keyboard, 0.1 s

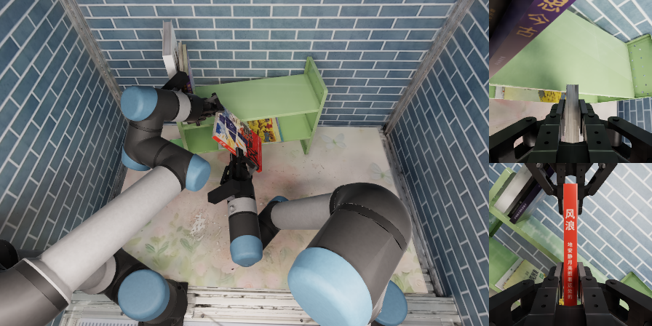R -34 671 474, -10 0 100, 75 -66 7, 13. L -93 618 600, 51 66 55, 75 -66 9, 14. Camera 1000, -1 83 55, 100 2 0

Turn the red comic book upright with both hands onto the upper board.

R> d4 r13 w1 i1 j4 x13 L> d9 r17 i1 j4 x14
